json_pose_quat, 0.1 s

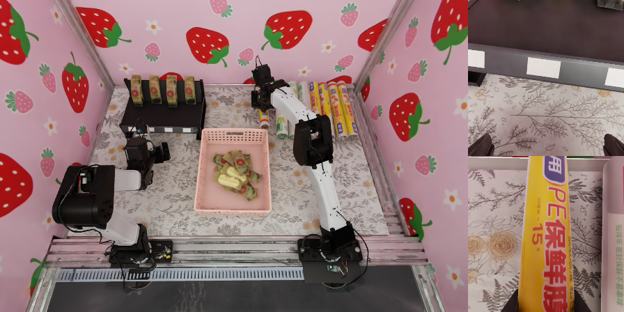R 588 -119 70, 57 -1 -82, 0 -100 0, 39. L 378 318 61, 85 9 -52, 11 -99 1, 94. Camera -167 -3 889, 51 1 -86, -1 -100 -1
{"right": {"position": [0.588, -0.119, 0.070], "rotation": [0.003, 0.954, -0.001, 0.298], "gripper": 0.039}, "left": {"position": [0.378, 0.318, 0.061], "rotation": [0.023, -0.870, -0.051, -0.490], "gripper": 0.094}}

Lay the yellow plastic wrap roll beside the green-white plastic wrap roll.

{"right": {"position": [0.598, -0.127, 0.061], "rotation": [0.012, 0.948, -0.021, 0.316], "gripper": 0.034}}
